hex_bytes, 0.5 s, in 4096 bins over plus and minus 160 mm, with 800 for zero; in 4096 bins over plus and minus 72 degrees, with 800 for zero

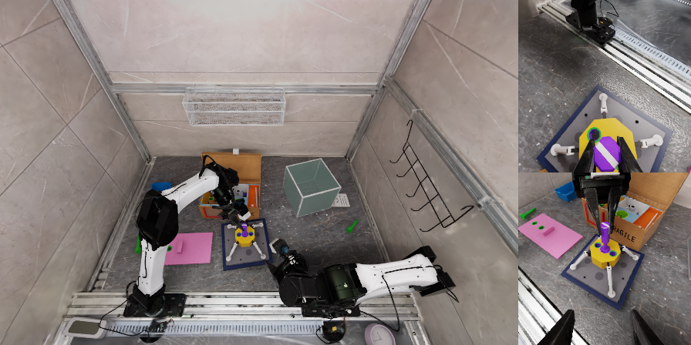R 56 691 228, -53 53 66, 78 1 62, 50. L -52 742 366, 56 61 -56, -71 1 -71, 18. Camera 905, 1 76 65, 100 -1 0

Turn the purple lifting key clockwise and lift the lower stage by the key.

8008008008008008007858E780674D87E7FF7A5FFF
